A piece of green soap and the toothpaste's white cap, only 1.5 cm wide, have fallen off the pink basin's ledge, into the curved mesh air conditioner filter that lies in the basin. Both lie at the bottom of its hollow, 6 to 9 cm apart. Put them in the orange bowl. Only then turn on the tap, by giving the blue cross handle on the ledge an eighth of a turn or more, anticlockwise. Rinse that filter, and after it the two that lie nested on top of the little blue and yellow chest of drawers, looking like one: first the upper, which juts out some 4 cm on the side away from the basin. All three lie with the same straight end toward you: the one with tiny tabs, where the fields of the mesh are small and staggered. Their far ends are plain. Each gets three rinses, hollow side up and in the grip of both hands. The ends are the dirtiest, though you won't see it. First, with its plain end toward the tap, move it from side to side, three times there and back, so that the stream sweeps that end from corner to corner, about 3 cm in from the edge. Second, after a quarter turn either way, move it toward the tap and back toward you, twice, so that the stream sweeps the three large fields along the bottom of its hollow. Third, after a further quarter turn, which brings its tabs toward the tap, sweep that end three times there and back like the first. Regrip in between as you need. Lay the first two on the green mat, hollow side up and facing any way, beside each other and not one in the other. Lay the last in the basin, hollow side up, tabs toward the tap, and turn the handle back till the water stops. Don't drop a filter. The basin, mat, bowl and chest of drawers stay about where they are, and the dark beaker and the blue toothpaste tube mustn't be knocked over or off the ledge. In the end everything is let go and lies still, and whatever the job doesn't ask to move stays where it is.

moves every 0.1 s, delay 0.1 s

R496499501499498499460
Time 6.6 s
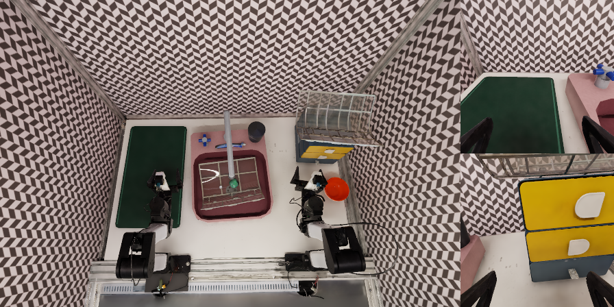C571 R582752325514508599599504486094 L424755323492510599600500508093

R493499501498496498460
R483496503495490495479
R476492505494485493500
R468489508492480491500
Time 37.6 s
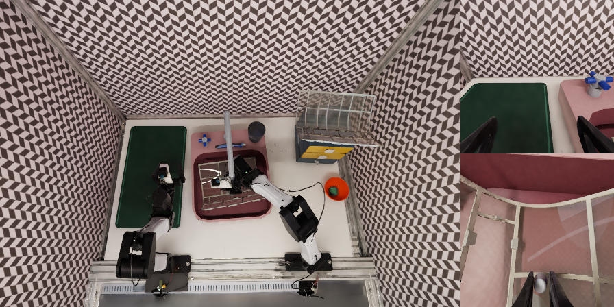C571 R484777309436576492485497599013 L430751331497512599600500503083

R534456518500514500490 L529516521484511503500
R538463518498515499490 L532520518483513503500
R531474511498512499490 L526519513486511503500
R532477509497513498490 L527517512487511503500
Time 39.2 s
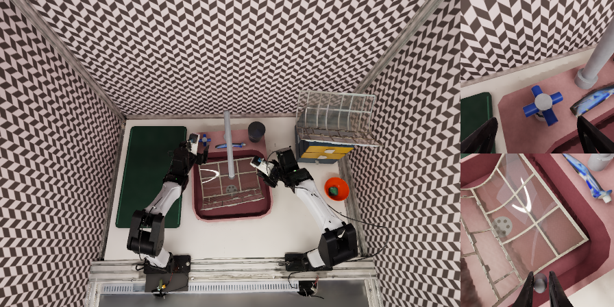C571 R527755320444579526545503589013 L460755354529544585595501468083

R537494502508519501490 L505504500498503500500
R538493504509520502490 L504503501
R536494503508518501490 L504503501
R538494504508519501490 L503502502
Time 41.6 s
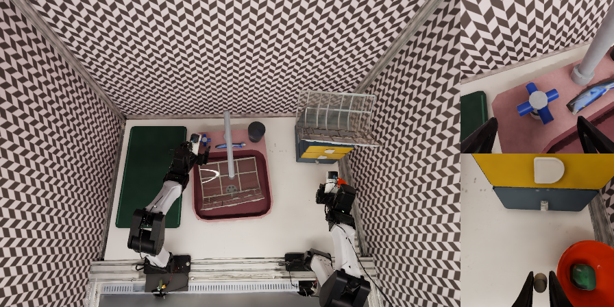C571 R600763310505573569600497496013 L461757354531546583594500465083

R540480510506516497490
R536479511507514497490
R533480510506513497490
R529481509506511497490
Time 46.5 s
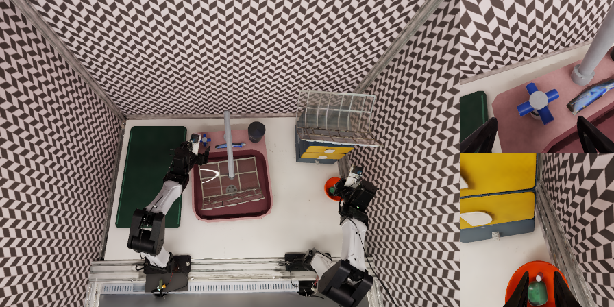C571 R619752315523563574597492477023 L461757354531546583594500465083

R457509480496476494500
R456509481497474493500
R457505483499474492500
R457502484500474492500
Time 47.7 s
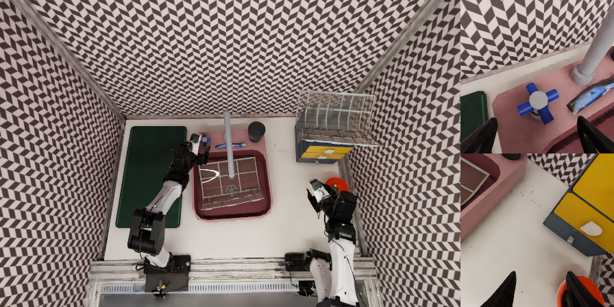C571 R581749305479562576581467549050 L461757354531546583594500465083

R461498482501475492500
R461495483501475492500
R462494484501475491500
R463492485502475491500
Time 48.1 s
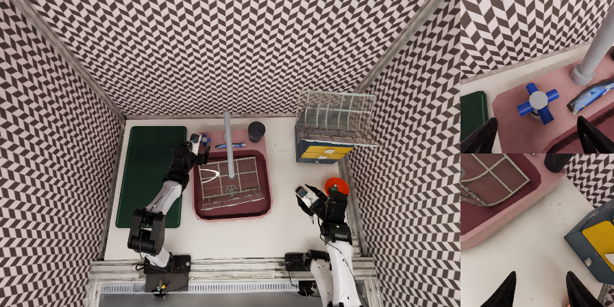C571 R567749301465564569561461568050 L461757354531546583594500465083

R464494485501476491500
R465497484501476492500
R465500483500476491500
R466501483501477491500
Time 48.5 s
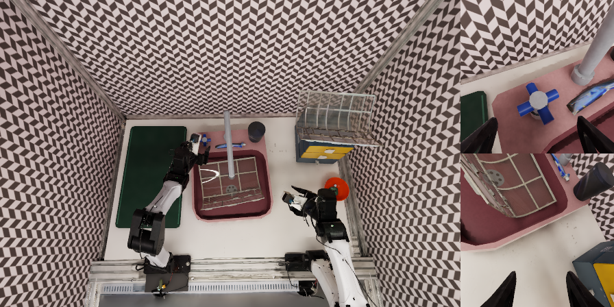C571 R554747297452566559537454581050 L461757354531546583594500465083

R466501484501477491500
R468500485501477491500
R470500486501478490500
R473500487502480490500
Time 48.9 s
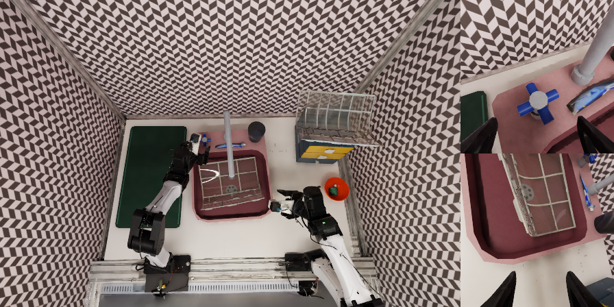C571 R541747292443569545509451587050 L461757354531546583594500465083

R482501489501485492500
R487504492501490494500
R490506495500493495500
R489506496500493495500
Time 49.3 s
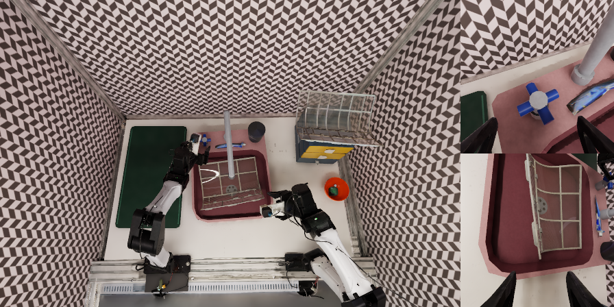C571 R533748289440572535490450586050 L461757354531546583594500465083

R490504499501495496500
R492501500502496497500
R494500501502498498500
R495501503
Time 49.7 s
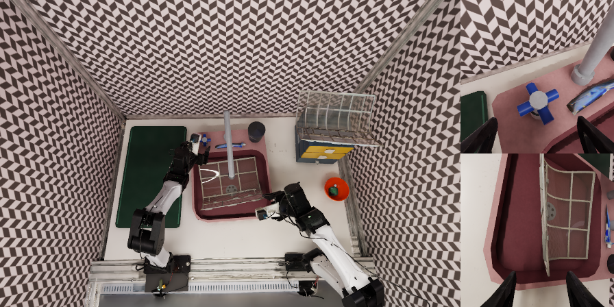C571 R529750288440574530482451585050 L461757354531546583594500465083

R495502504
R495502505501500500500
R497501504
R500501502
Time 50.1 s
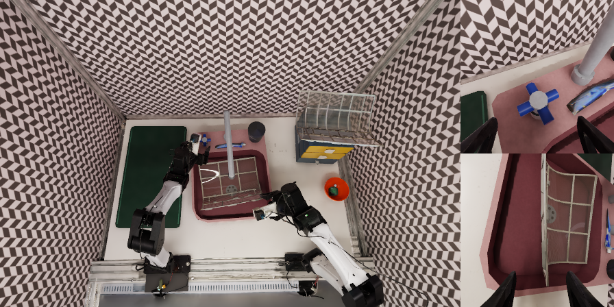C571 R527752289440575530480450584050 L461757354531546583594500465083

hold
R501498500
hold
hold
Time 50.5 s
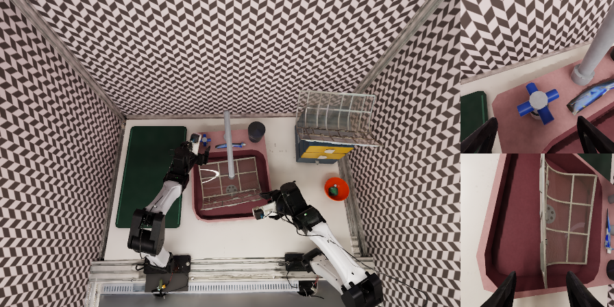C571 R526752289440574530480450584050 L461757354531546583594500465083

hold
hold
hold
hold
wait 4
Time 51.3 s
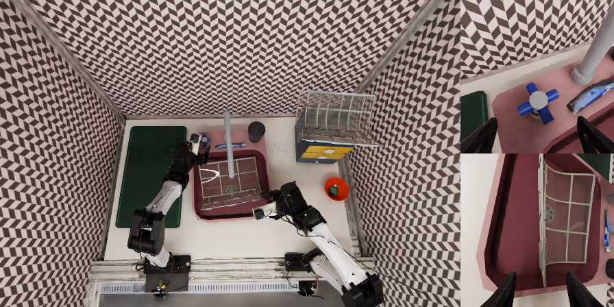C571 R527751289440574531481450584050 L461757354531546583594500465083

hold
hold
hold
L504505508
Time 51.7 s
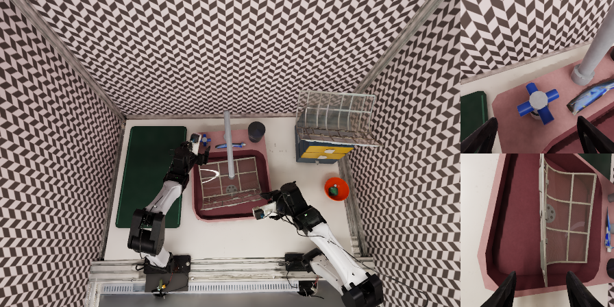C571 R527752289441575530481450584050 L461757354531546583594500465083

L507509514
L509511519
L509505520
L508496519503500500500
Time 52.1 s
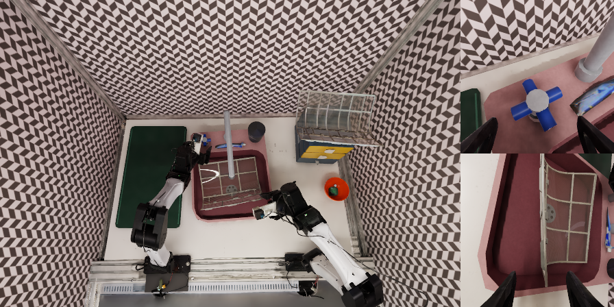C571 R527752289441575530481450585050 L462763357531549581593500464083

L505490515504500500500
L505490513504500500500
L505493512503500500500
L506495513
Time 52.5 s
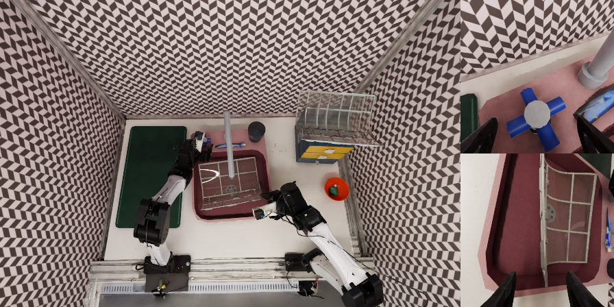C571 R527752289441575530481450585050 L464763360531548582593501465083

L506496513
L505496513
L504495512
L504493509
